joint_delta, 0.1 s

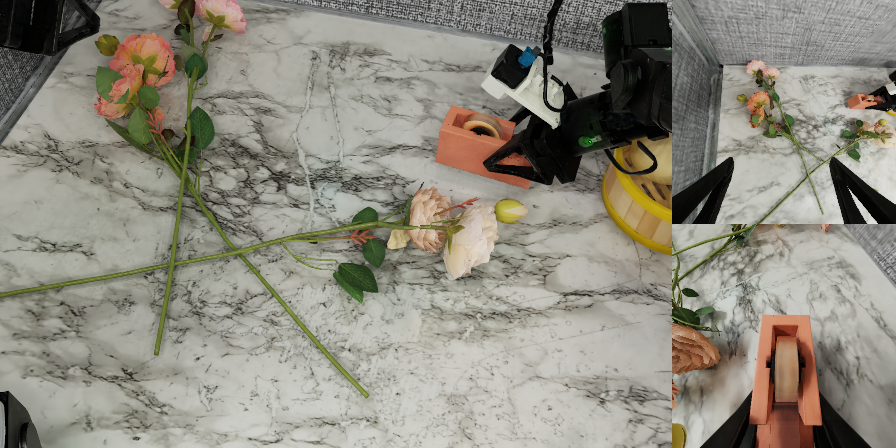R joints 15 148 123 -41 -44 -56, 516 -36 43, 9 74 -66, 99 -14 -2, 43. L joints 27 86 80 -48 30 23, 374 401 256, 68 -22 -70, -16 -98 15, 93. Camera -116 -6 711, 58 15 -80, 26 -97 0

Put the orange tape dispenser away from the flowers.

R500512502513502499457
